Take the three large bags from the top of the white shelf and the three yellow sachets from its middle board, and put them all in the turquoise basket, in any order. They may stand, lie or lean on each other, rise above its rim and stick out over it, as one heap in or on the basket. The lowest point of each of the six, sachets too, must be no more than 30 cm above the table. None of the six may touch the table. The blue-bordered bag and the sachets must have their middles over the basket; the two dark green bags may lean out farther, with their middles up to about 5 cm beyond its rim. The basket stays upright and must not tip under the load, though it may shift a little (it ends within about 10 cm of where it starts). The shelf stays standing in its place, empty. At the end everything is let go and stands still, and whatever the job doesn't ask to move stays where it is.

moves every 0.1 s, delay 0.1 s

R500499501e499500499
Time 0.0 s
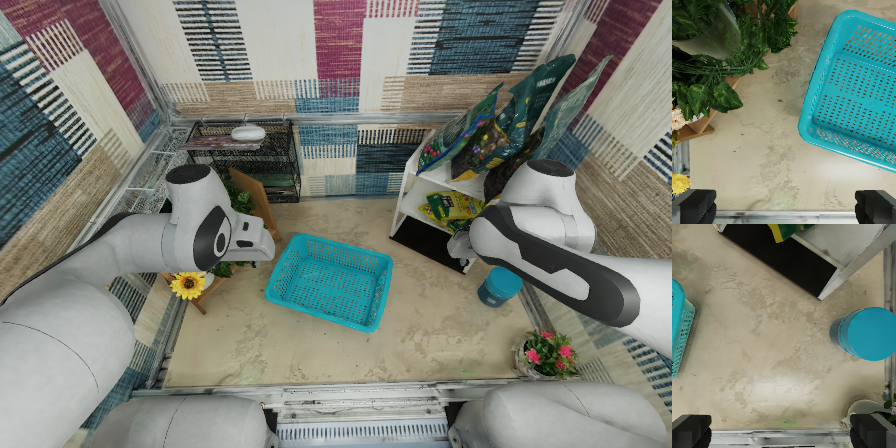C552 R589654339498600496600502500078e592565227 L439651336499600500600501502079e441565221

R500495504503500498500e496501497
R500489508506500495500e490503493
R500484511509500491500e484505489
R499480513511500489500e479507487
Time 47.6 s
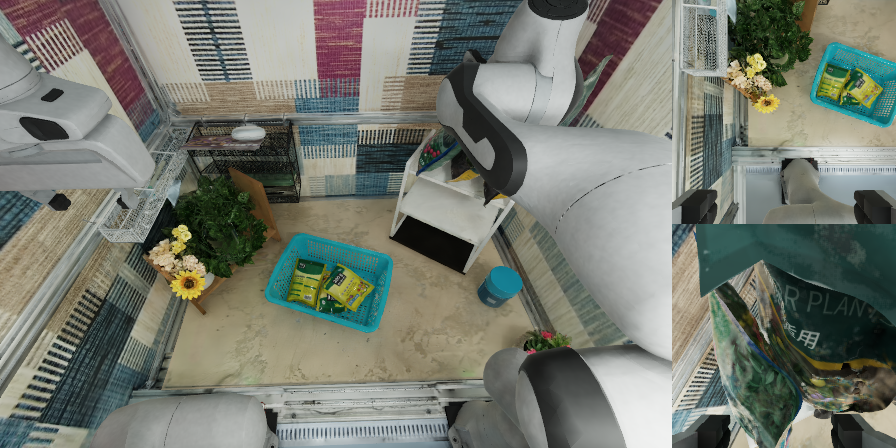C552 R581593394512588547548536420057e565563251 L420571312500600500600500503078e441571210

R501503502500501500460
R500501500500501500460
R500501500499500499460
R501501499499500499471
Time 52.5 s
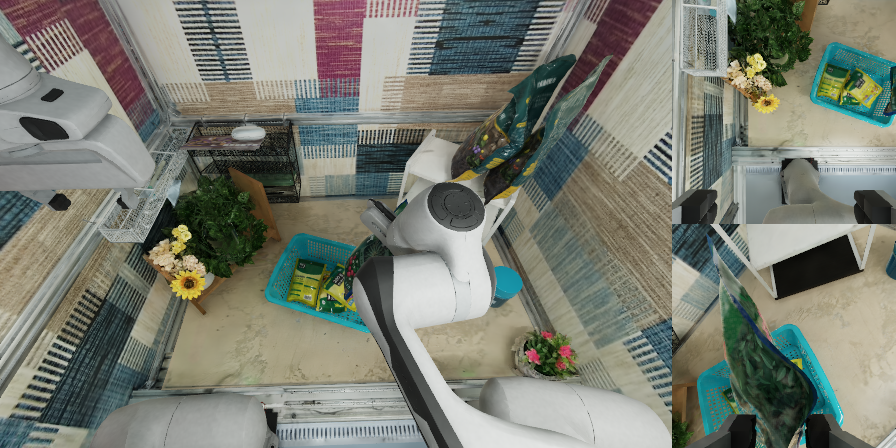C552 R531636333491592538569533436028e568589199 L420571312500600500600500503078e441571210

R497514501
R497512502
R498519502
R498509501
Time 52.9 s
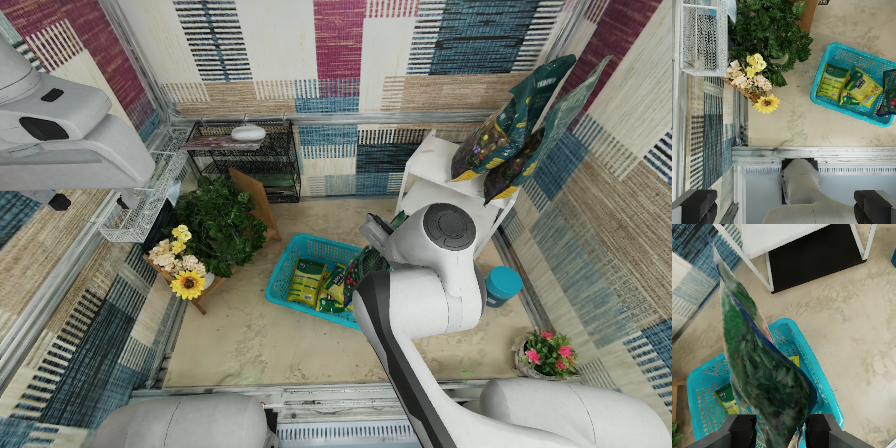C552 R531644333491592538569533436028e569588199 L420571312500600500600500503078e441571210

R496504501
R496504502
R497508502
R498506502
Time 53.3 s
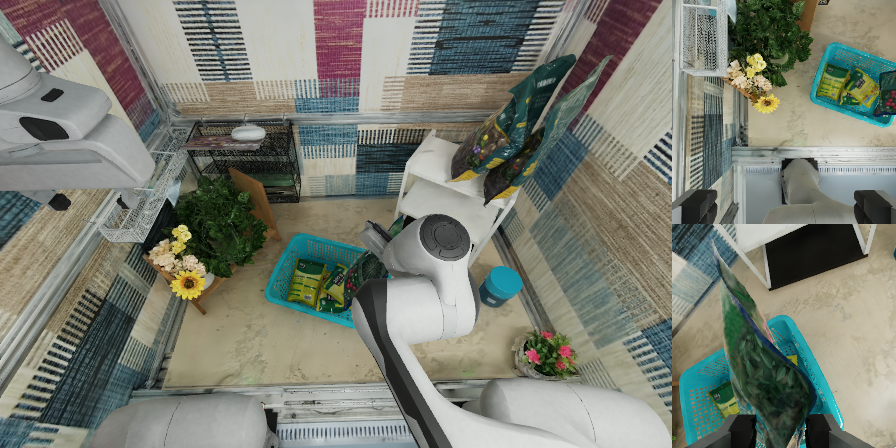C552 R531648333491592538569533436027e569588200 L420571312500600500600500503078e441571210

R497503502e497503499
R497502502e496503499
R498503503
R499502503
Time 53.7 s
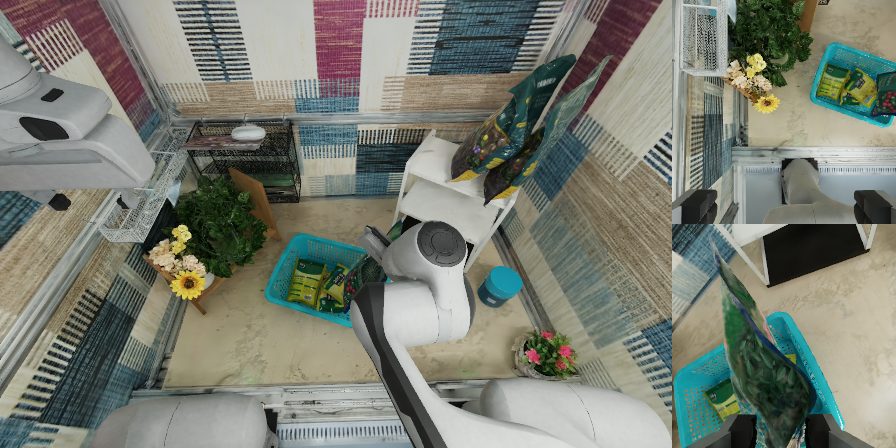C552 R531651333491592538569533436027e568588200 L420571312500600500600500503078e441571210

R498500502
R497497502
R497495502
R497495502
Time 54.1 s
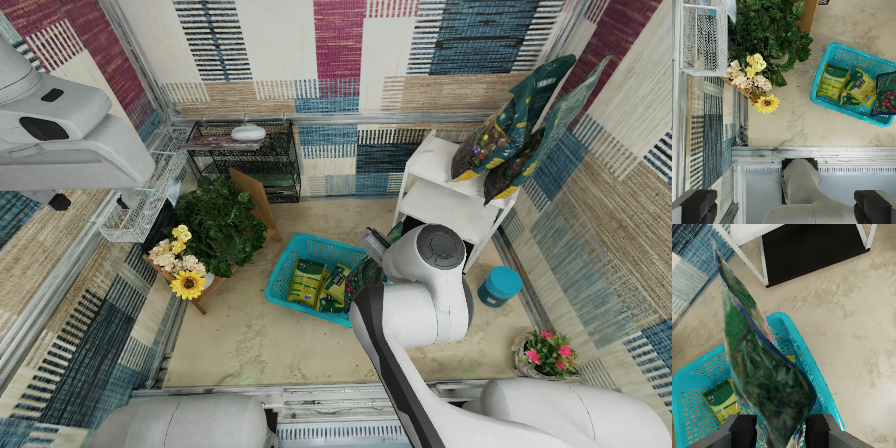C552 R531652333491592539569534436027e568587201 L420571312500600500600500503078e441571210

R498497501
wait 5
R500503500
R500506499501500500490
R500507499
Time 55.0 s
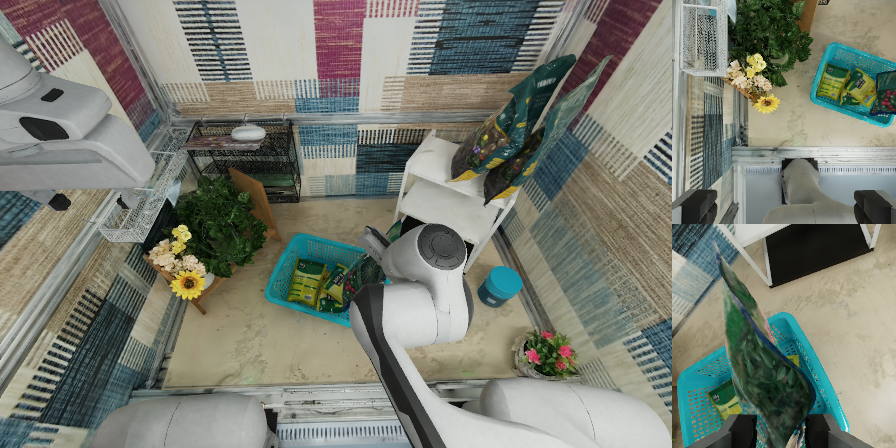C552 R530652333490591540569535437027e568587201 L420571312500600500600500503078e441571210

R500508499501500499490
R499507500
R499507501501501499490
R500507501e493505499
